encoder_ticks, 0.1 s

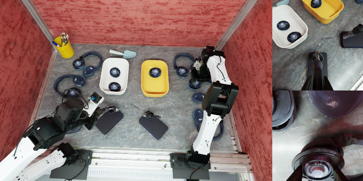R joints -10 135 119 -75 0 -12, 446 -378 55, -2 -1 -100, 4 -100 1, 43. L joints -40 46 53 -52 0 0, 186 145 227, 53 -46 -71, -66 -75 0, 16. Camera -26 -18 901, 43 0 -90, 3 -100 1
1939,3581,3399,1193,2049,1917,43,1593,2576,2653,1460,2052,2052,16

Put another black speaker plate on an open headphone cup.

1937,3601,3397,1196,2059,1926,25,1592,2585,2632,1474,2049,2045,0
